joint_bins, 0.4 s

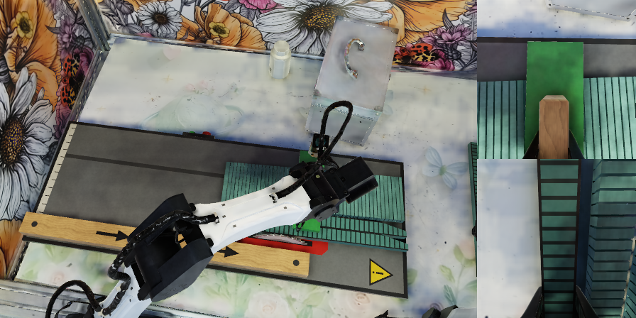R joints -41 93 45 -31 -7 -31, 233 -481 17, 23 -4 -97, -16 -99 0, 27. L joints -60 124 101 -48 -23 -50, 298 -92 91, 50 -7 -86, -12 -99 1, 20. Camera -37 37 896, 45 3 -89, 3 -100 -2

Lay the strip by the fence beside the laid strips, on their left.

128 128 128 128 128 128 0 128 128 128 128 128 128 0
